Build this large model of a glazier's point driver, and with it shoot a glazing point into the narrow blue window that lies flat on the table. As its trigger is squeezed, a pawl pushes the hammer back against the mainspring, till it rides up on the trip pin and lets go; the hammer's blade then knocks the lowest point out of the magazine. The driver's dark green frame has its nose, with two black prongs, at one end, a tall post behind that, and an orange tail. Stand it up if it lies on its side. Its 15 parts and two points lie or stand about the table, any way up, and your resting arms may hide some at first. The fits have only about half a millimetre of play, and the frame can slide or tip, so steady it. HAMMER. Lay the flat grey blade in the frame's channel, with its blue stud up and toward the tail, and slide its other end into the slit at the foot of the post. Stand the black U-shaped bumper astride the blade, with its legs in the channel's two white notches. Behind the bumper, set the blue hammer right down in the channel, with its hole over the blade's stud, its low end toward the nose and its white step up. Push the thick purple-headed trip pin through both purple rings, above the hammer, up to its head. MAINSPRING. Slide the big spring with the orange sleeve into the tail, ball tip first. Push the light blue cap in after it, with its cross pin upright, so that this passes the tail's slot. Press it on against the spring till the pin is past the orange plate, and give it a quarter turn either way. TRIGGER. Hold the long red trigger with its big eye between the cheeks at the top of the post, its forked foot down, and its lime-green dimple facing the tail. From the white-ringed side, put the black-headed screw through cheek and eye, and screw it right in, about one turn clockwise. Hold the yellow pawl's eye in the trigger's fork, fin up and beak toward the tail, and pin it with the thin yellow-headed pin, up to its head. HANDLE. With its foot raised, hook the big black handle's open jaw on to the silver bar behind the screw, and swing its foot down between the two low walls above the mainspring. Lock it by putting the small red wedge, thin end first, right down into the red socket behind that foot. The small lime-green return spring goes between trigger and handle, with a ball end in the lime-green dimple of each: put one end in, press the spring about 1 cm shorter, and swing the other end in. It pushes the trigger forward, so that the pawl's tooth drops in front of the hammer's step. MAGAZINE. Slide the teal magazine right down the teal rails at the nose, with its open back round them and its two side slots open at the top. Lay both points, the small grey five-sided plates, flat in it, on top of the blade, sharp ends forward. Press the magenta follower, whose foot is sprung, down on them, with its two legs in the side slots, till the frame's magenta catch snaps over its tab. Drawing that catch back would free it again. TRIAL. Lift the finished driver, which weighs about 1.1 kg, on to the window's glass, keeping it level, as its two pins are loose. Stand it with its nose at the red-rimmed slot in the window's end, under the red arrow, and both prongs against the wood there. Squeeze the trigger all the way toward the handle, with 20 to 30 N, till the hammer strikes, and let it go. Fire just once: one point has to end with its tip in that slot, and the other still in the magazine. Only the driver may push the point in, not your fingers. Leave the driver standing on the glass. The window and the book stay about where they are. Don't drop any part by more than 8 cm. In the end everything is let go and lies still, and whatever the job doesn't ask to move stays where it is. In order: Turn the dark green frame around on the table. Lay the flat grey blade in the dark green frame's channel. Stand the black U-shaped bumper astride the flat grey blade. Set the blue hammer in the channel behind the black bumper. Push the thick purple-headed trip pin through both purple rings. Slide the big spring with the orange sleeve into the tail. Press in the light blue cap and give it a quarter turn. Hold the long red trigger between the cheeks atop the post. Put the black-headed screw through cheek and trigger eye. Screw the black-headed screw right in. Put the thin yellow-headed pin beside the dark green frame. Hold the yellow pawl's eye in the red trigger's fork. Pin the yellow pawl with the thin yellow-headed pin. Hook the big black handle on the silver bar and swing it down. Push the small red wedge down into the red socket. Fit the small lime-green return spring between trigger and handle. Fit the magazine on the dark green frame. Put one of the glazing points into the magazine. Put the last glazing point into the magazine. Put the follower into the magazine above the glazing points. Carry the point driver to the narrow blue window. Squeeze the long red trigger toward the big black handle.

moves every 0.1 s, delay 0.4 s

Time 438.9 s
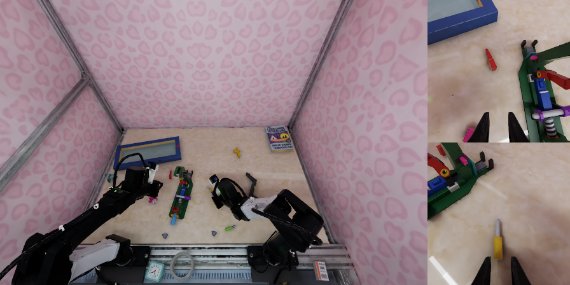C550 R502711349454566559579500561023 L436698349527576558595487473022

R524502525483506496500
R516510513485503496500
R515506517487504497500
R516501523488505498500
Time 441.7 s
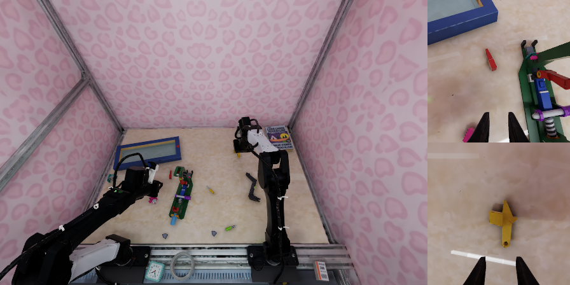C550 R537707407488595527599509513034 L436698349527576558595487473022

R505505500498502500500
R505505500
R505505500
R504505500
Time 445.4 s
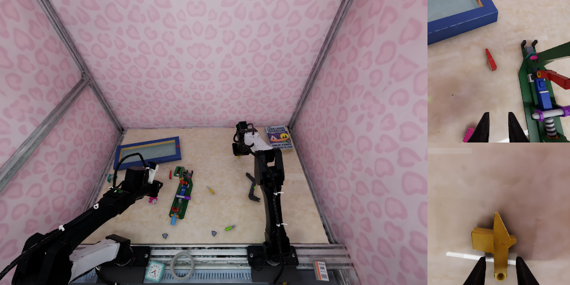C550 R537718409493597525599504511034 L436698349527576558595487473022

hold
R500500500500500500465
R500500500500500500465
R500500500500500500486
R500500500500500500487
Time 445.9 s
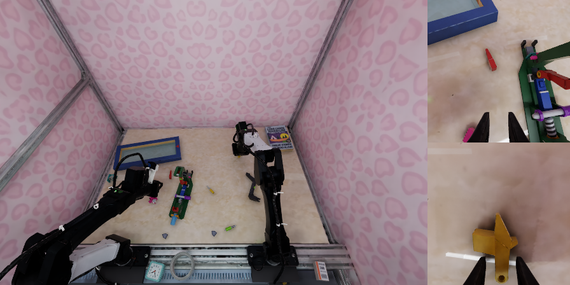C550 R537718409493597525599504511034 L436698349527576558595487473022

R500500500500500500487
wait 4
R500494500
R500488499
R498478496500498500490
R497467493
R492466485500494500490
R486464478502491500490
R482464472504488500490
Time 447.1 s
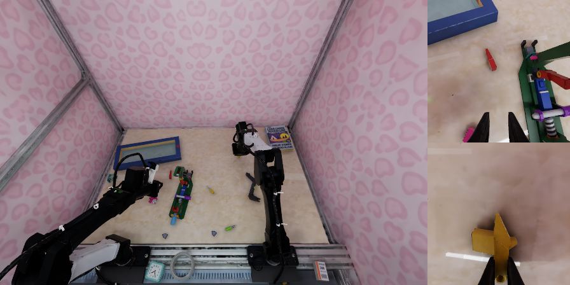C550 R537718409494597525599504511014 L436698349527576558595487473022

R480464470505486500490
R480466474507486501490
R481469477508486502490
R481471476508486502490
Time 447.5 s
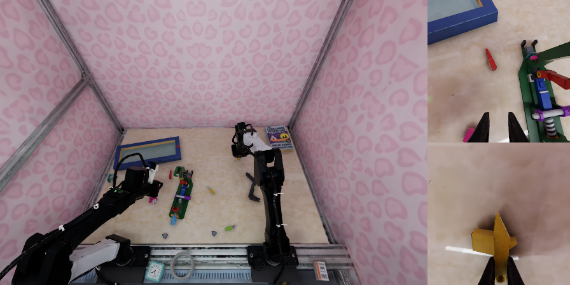C550 R535717401494598519599503516014 L436698349527576558595487473022

R480471477507486502490
R477470474508484503490
R475471471507483503490
R474472467507483503490
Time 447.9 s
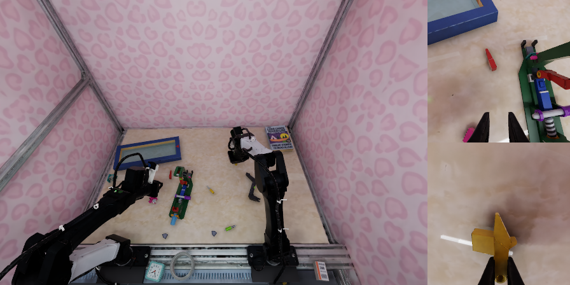C550 R530714392493598518596502526014 L436698349527576558595487473022

R473473467506483503490
R473474467506483504490
R474477466506483504490
R475480465505484504490
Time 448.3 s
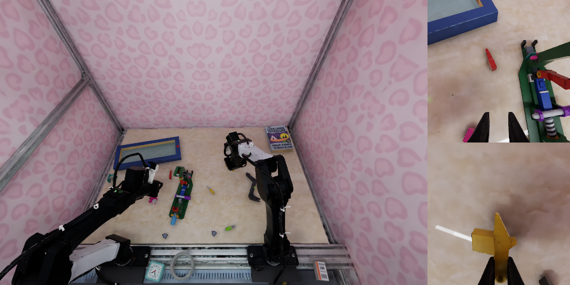C550 R524711379491598518591501541014 L436698349527576558595487473022

R474483464505484504490
R480483477505489504490
R480486477505490504490
R479487475505490505490
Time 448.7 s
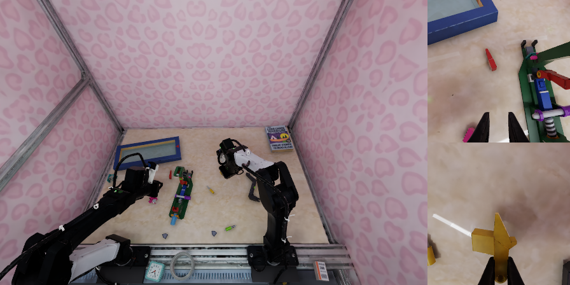C550 R517709366489598517583500555014 L436698349527576558595487473022

R477489467504488504490
R480487476504490504490
R479487477504491504490
R479489475504491504490
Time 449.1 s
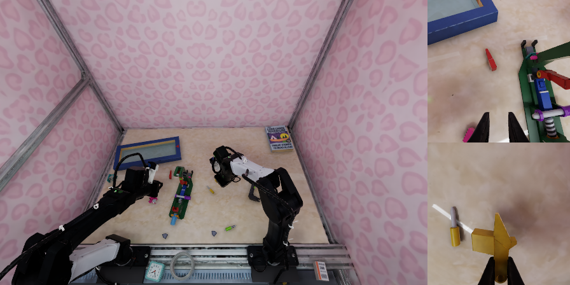C550 R512710357487598517577499564014 L436698349527576558595487473022

R478491467504490504490
R482489475504492504490
R482489476504493504490
R481490476504493504490
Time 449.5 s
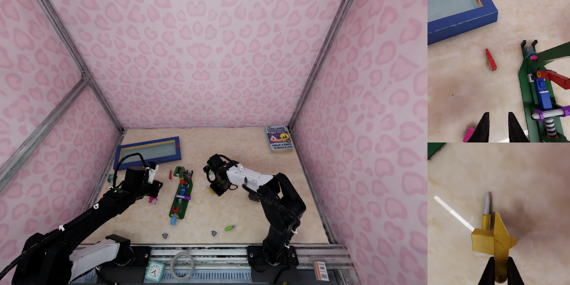C550 R506710348485598515570499572014 L436698349527576558595487473022

R480491472504492504490
R482491475503493504490
R485491482503495504490
R487492487503496504490
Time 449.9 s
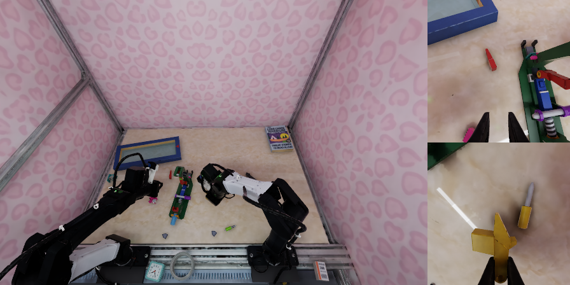C550 R501712337483598514561499579014 L436698349527576558595487473022

R488494488503497504490
R489494489503497504490
R490493491503497504490
R491491494503498504490
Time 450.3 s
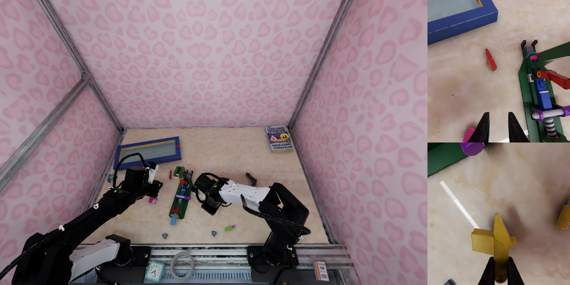C550 R496713328482598512554499584014 L436698349527576558595487473022

R492490497503499504490
R494492498503499504490
R495495500502499504490
R496498500502499504490
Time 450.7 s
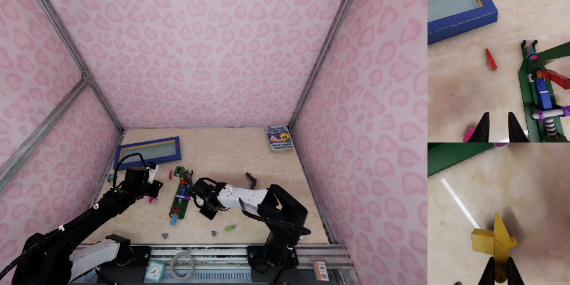C550 R494715324482598512551499586014 L436698349527576558595487473022

R495496500502500504490
R495494501502500503490
R494492501502500503490
R495492501502500503490
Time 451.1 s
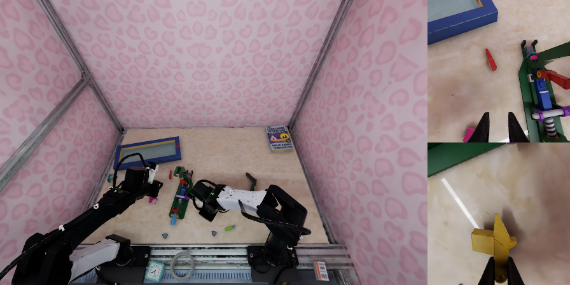C550 R493716323481597512550499586014 L436698349527576558595487473022

R495492502502499503490
R496492502502499503490
R496493502501499503490
R497493501
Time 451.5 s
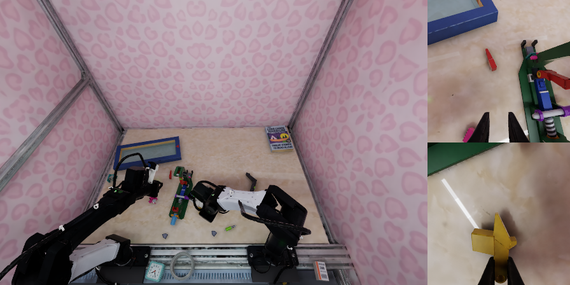C550 R493716322481597513550499586013 L436698349527576558595487473022

R497494501
R498495501
R499497501
hold
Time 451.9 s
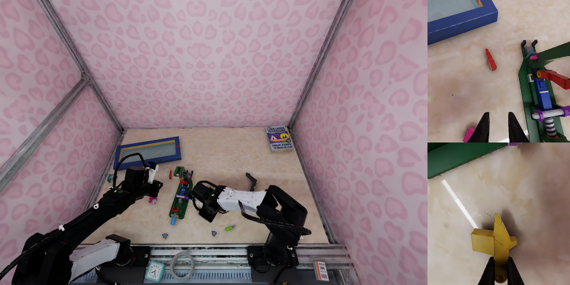C550 R493715323480597513550499586013 L436698349527576558595487473022

hold
hold
R499501500500500499490
R498503500
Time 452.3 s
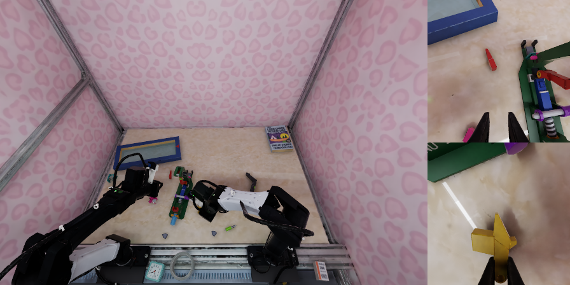C550 R492714323478597514550499586013 L436698349527576558595487473022

R498506500500501497490
R498508501500501496490
R498510501500501496490
R499511501500501496490
R500510501500501497490
R500509501
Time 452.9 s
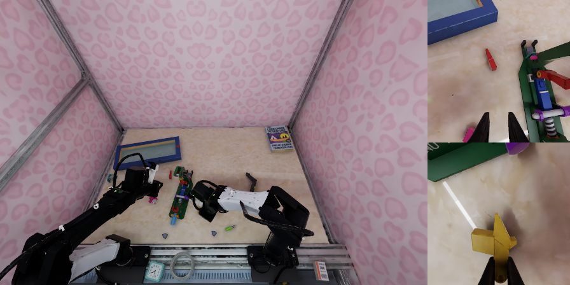C550 R492714323478597514549498587013 L436698349527576558595487473022

R500508501
R501508501
R501509500499502497490
R502509500499502497490
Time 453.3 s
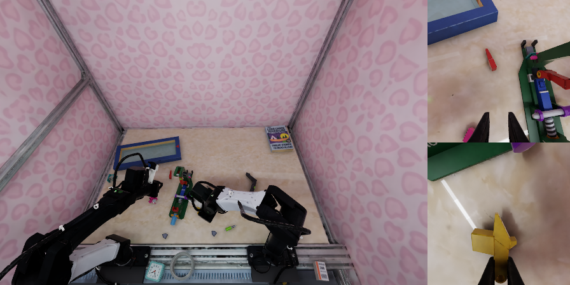C550 R492715323479597514549498587013 L436698349527576558595487473022

R501507500
R500503501
hold
hold
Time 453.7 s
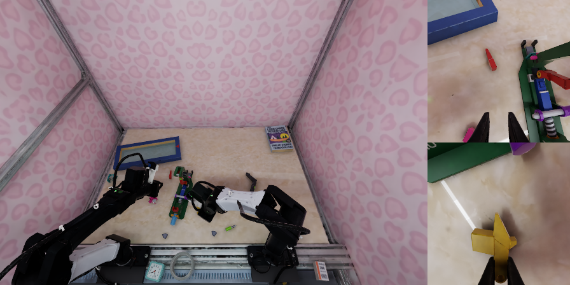C550 R492717323481597514549497587013 L436698349527576558595487473022

hold
hold
R499499500500500501514
R499499500500500500514
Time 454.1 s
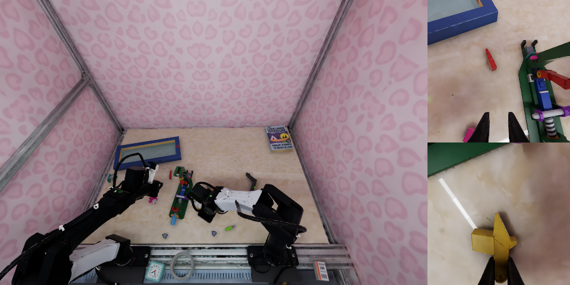C550 R492718323482597514550497586013 L436698349527576558595487473022

R500499500500500500512
hold
hold
R502501499
R501501499
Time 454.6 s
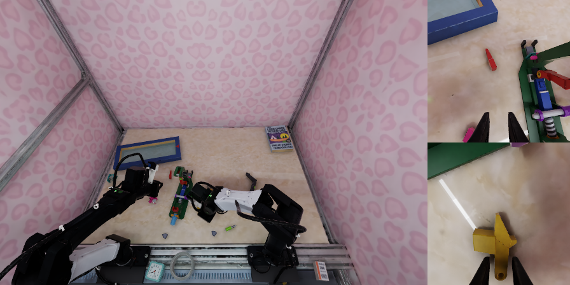C550 R492717323481597514550497586026 L436698349527576558595487473022

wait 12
R502496499
R503492498
R504483499
R504474500
R504467511498503505500
R504464521496506507500
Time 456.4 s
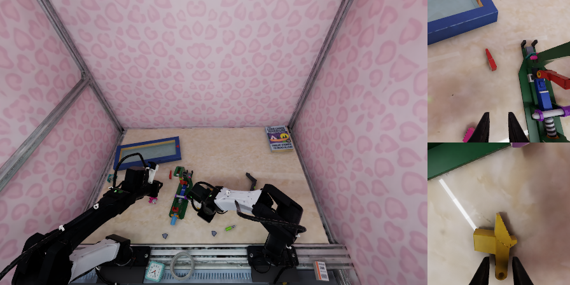C550 R492718323483598514550497586026 L436698349527576558595487473022

R506470532493510508500
R507475536490511509500
R504482528489508509500
R502488527487507509500
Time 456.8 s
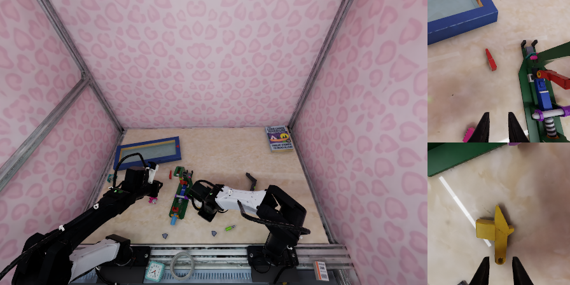C550 R494712325483598513553498585026 L436698349527576558595487473022

R501490527485507509500
R499490525487507509500
R497489524488506510500
R495491518489505509500
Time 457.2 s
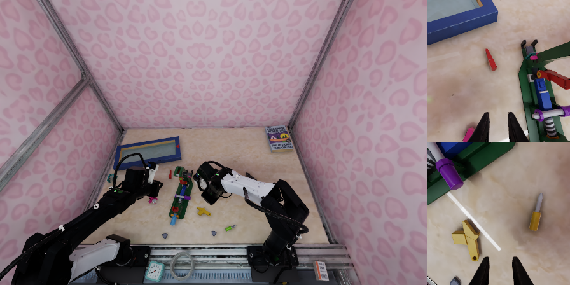C550 R496705337478597510564507576026 L436698349527576558595487473022

R494492516490504509500
R495493514491504508500
R496493511492503507500
R495494506494502506500
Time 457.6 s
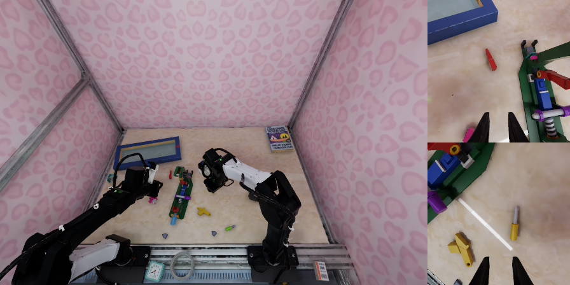C550 R497703349472596502572520567026 L436698349527576558595487473022

R496494504495502505500
R496495503495502505500
R496494507495503505500
R496495508495503506500
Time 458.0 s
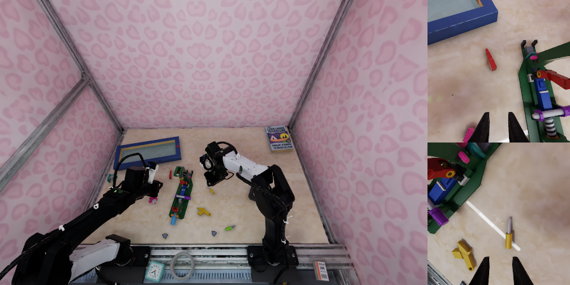C550 R496702354468595498574526562026 L436698349527576558595487473022

R497495508495503506500
R497495505495502505500
R497495503496501505500
R497495500497501504500
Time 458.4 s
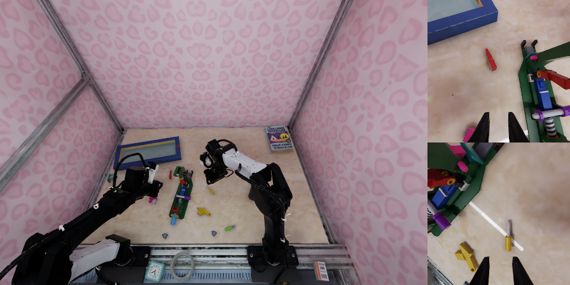C550 R495702356467594496575529559026 L436698349527576558595487473022

R497496499497500504500
R497496499498500504500
R497496499498500504500
R498496500498500503500
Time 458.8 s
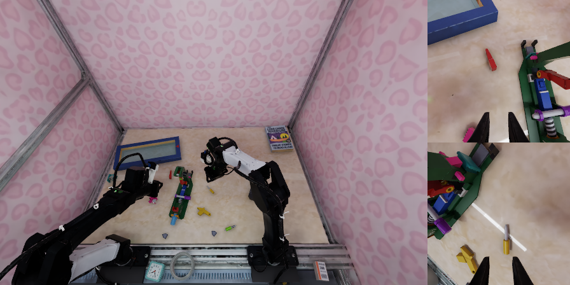C550 R495702358465594495576531557026 L436698349527576558595487473022

R498497500
R499498500
hold
hold
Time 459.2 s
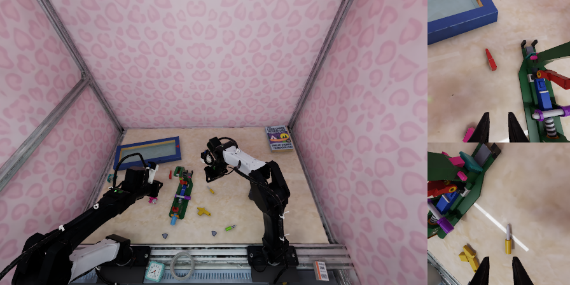C550 R495701357463593493575534556026 L436698349527576558595487473022

hold
hold
L503496495499503501500
L505492489498506502500
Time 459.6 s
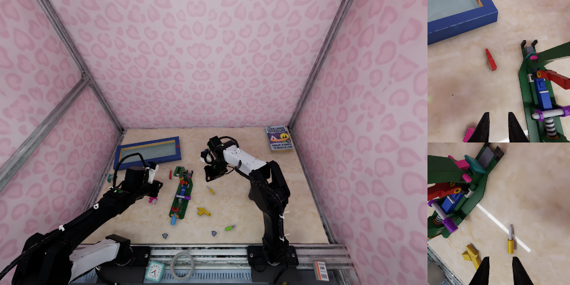C550 R494701358462592493575535556026 L436698349527576558595487473022

L510484478496513503500
L515476469495519505500
L518472462494524506506
L518475456492526507506
L516480452489526508507
L516483451488526509500
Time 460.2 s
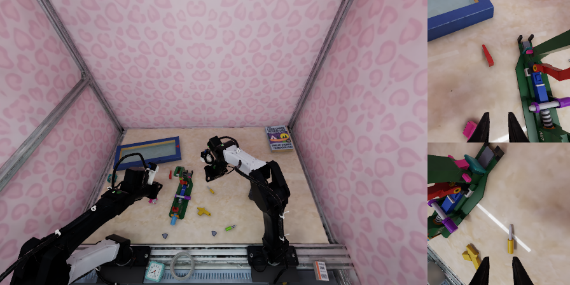C550 R494701358462592493575535556026 L437694345530578555593488466022

L517491457490526511505
L519498464491525512500
L520509475493524514500
L521515484495523515500
